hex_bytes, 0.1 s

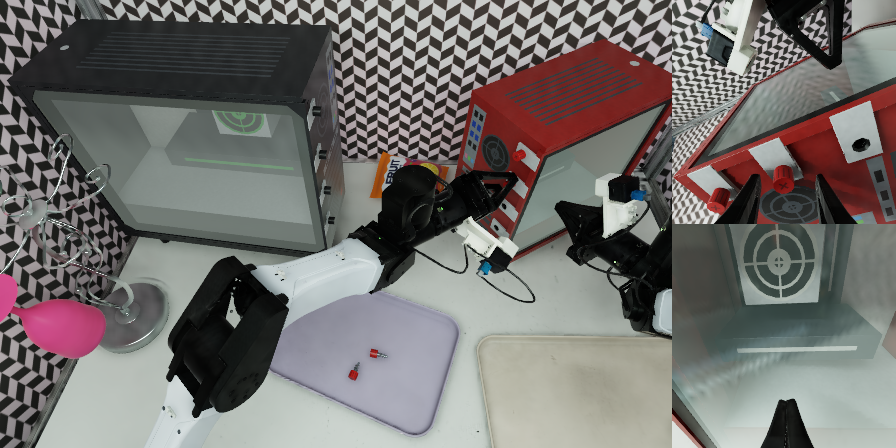R 344 573 471, -46 11 88, 89 2 46, 0. L 222 495 459, 89 0 45, -20 90 38, 41. Camera 725, -6 78 62, 100 8 0

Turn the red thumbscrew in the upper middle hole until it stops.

800800800800800800FFF8008008007FF80260C7A8
